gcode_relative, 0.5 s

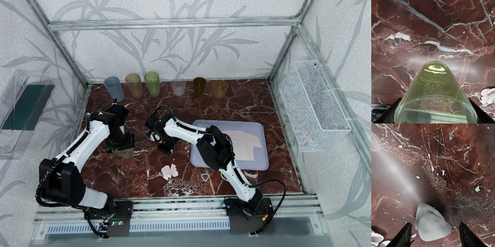R 281 43 25, -1 -2 -100, 87 -49 0, 58. L 241 242 122, -1 0 -100, 21 -98 0, 72. Camera -132 -36 963, 51 0 -86, -2 -100 -1

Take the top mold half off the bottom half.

T1 G91 G1 X-0.3 Y-0.1 Z1.9 A-0.3 B0.1 C0.0 S23.7
T2 G91 G1 X0.0 Y-0.2 Z-0.4 A0.0 B0.1 C0.0 S51.9
